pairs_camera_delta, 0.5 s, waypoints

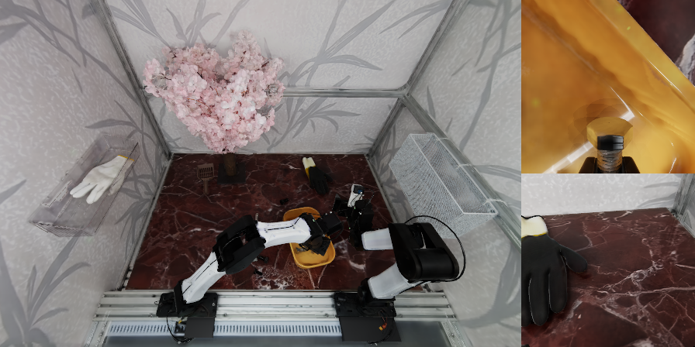R 380 108 922, 16 -50 85, 99 12 -12, 92. L 222 291 853, 28 49 82, 81 34 -48, 13. Camera 880, 1 -63 -77

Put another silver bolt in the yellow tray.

R: position x=+0 y=+0 z=+0 | L: position x=-2 y=+11 z=+10 rotation rx=+0.5 ry=-1.4 rz=-0.1 grip=-13
